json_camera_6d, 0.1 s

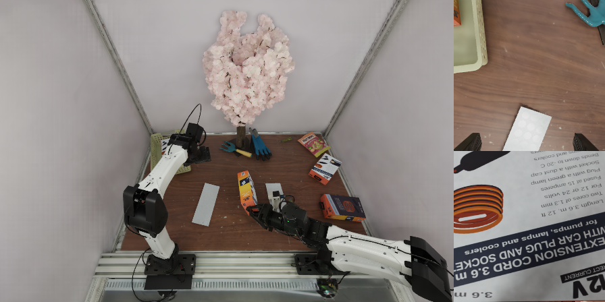R 98 245 738, -79 -10 61, 38 70 60, 39. L -131 41 867, 7 26 96, 98 -21 -1, 77. Camera 887, -2 -64 -77
{"right": {"position": [0.098, 0.245, 0.738], "rotation": [0.483, -0.709, 0.514, 0.382, 0.699, 0.604], "gripper": 0.039}, "left": {"position": [-0.131, 0.041, 0.867], "rotation": [-0.203, -0.942, 0.267, 0.977, -0.214, -0.010], "gripper": 0.077}}

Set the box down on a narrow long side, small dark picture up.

{"right": {"position": [0.097, 0.245, 0.738], "rotation": [0.483, -0.709, 0.514, 0.381, 0.699, 0.605], "gripper": 0.036}, "left": {"position": [-0.106, 0.056, 0.830], "rotation": [-0.236, -0.939, 0.250, 0.969, -0.248, -0.017], "gripper": 0.078}}
